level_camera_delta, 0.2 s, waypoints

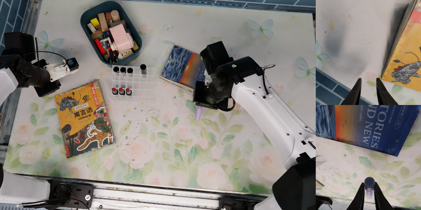R 141 673 165, -16 99 -4, 97 15 -18, 16. L -353 693 245, -2 98 21, 45 19 -87, 27. Camera 750, 0 97 23, 100 0 0

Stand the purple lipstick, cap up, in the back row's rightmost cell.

R491462512526483507493 L500500500500500500501
